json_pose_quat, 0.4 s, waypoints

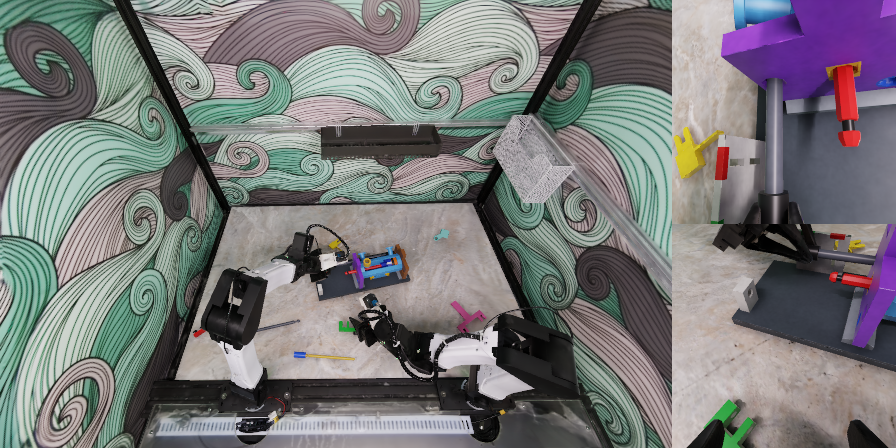R 208 -1 77, 70 53 -48, 57 -82 -7, 69. L 389 94 64, 40 -58 -71, -92 -21 -34, 15. Camera -114 61 905, 64 1 -77, -1 -100 -2
{"right": {"position": [0.208, -0.001, 0.077], "rotation": [0.183, -0.825, -0.240, -0.477], "gripper": 0.069}, "left": {"position": [0.389, 0.094, 0.064], "rotation": [0.086, 0.684, -0.624, 0.369], "gripper": 0.015}}

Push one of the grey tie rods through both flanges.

{"right": {"gripper": 0.070}, "left": {"position": [0.395, 0.079, 0.065], "rotation": [0.086, 0.683, -0.625, 0.368], "gripper": 0.000}}
